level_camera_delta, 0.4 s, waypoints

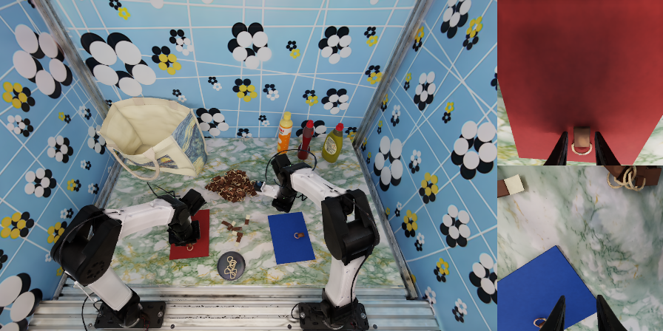R 116 816 471, -7 99 13, 43 -9 90, 29. L -224 864 351, 0 100 -1, 98 0 21, 26. Camera 886, -1 77 63, 100 1 0

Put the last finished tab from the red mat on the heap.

R569503417488434488501 L500503502500500500499
